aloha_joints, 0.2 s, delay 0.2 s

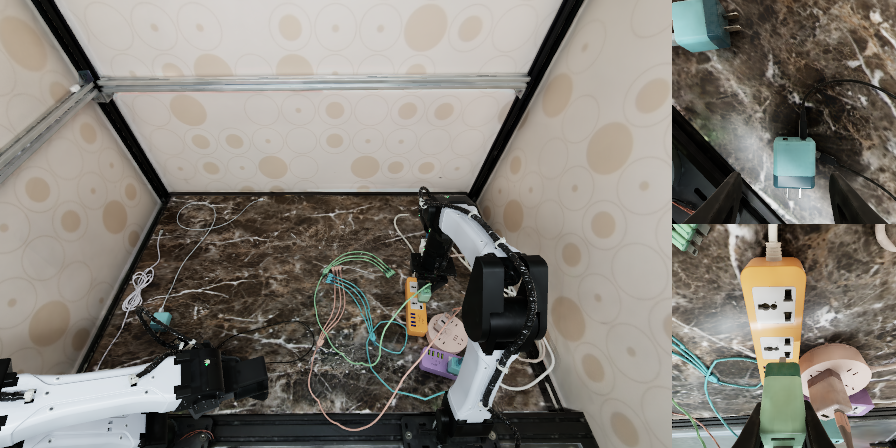R joints 1 110 89 -82 -2 8, 304 -293 106, -24 3 -97, -13 -99 0, 26. L joints -71 71 37 -69 -22 -118, 100 211 69, 29 31 -91, 70 -71 -2, 62. Camera -60 -58 798, 64 -1 -77, -1 -100 0
[-1.239, 1.237, 0.651, -1.204, -0.385, -2.054, 0.65, 0.026, 1.925, 1.550, -1.436, -0.032, 0.146, 0.27]

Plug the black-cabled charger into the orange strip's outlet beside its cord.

[-1.236, 1.342, 0.546, -0.970, -0.384, -2.035, 0.65, 0.020, 1.927, 1.483, -1.370, -0.019, 0.132, 0.00]
